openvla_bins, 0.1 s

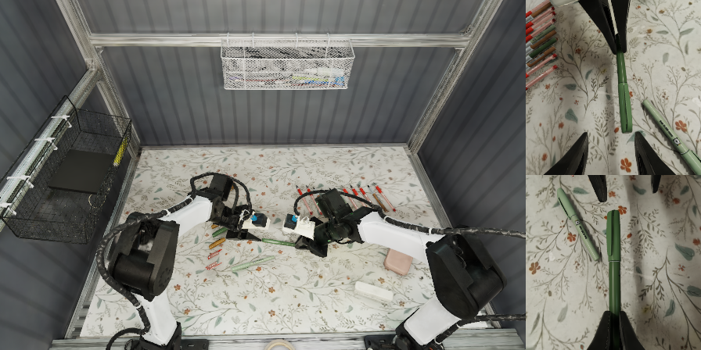R 110 211 883, -59 44 68, 21 -73 65, 10. L -13 173 894, 76 43 49, -23 88 -42, 46. Camera 877, -1 -64 -77

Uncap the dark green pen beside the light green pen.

128 128 128 128 127 128 16 131 129 128 128 128 128 124
